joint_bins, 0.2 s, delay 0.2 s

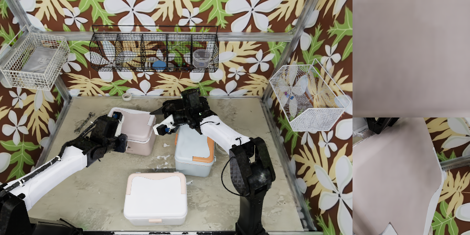R joints 23 111 86 -10 -49 -93, 413 29 209, 16 91 -38, 48 26 84, 63. L joints -25 80 56 -25 -10 -12, 358 170 152, 64 -12 -76, -19 -98 -1, 30. Camera -106 -59 876, 63 0 -78, 0 -100 0

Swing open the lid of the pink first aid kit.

128 128 128 128 128 128 169 130 141 158 101 133 129 68
